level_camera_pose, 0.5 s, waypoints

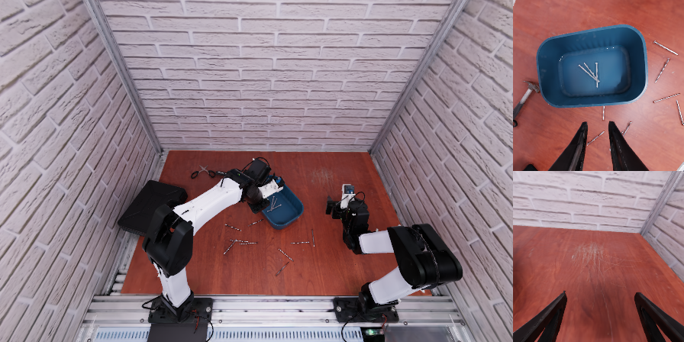R 365 791 503, 8 36 93, 99 -10 -5, 89. L 28 740 449, 29 92 27, 48 11 -87, 27. Camera 882, 1 77 64, 100 -1 0
R591698376508536593599490495089 L507685362529592527548511413027

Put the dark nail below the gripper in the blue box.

L496705355549580535543513410028
